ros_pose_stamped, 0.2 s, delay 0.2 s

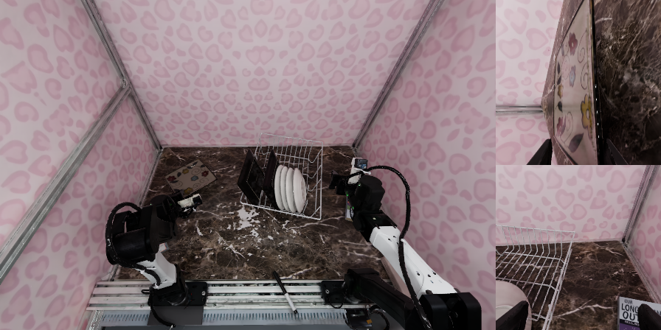R 358 -321 241, 95 -13 -29, -13 -99 2, 93. L 377 350 67, 90 -9 -42, -43 -29 -86, 45. Camera -115 55 876, 64 0 -77, -1 -100 -1
right_pose: {position: {x: 0.3582, y: -0.3212, z: 0.2410}, orientation: {x: 0.800, y: -0.045, z: 0.596, w: 0.049}}
right_gripper: {position: 0.0934}
left_pose: {position: {x: 0.3767, y: 0.3498, z: 0.0666}, orientation: {x: -0.661, y: 0.523, z: -0.454, w: 0.288}}
left_gripper: {position: 0.0447}

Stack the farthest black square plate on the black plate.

right_pose: {position: {x: 0.3582, y: -0.3212, z: 0.2412}, orientation: {x: 0.800, y: -0.045, z: 0.596, w: 0.049}}
left_pose: {position: {x: 0.3517, y: 0.3218, z: 0.0907}, orientation: {x: -0.726, y: 0.498, z: -0.436, w: 0.188}}
left_gripper: {position: 0.0404}
